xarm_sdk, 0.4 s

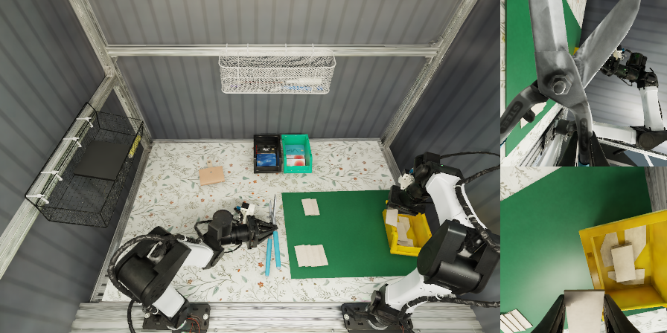R 303 -415 127, 14 2 -99, -37 -92 -7, 35. L 233 2 128, 20 -97 -16, 20 -12 97, 13. Camera -108 61 900, 61 2 -79, 0 -100 -2
right.set_servo_cartesian([303.2, -414.7, 127.5, -175.9, -6.9, -22.5])
right.set_gripper_position(306)
left.set_servo_cartesian([232.8, 2.4, 128.1, 99.3, 9.8, 13.4])
left.set_gripper_position(112)

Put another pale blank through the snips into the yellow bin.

right.set_servo_cartesian([287.0, -479.0, 79.0, -180.1, -10.6, -7.4])
right.set_gripper_position(209)
left.set_servo_cartesian([232.9, 2.3, 128.1, 99.4, 9.9, 13.4])
left.set_gripper_position(0)
